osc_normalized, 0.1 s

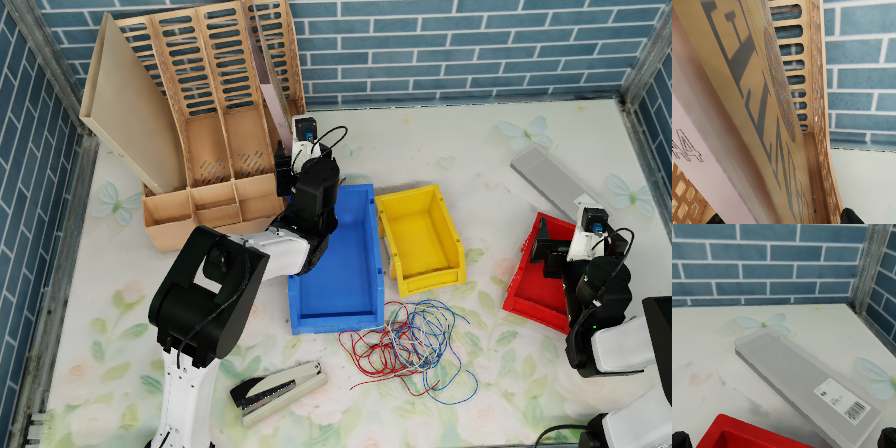R 367 -329 114, 97 -16 -16, -15 -99 7, 88. L 533 127 150, 97 20 -15, 18 -98 -10, 49. Camera -138 77 979, 52 -1 -85, -4 -100 -1

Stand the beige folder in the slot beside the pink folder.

[0.000, 0.000, 0.000, 0.000, 0.000, 0.000, -1.00, -0.142, 0.014, -0.001, -0.005, 0.003, -0.007, -0.13]
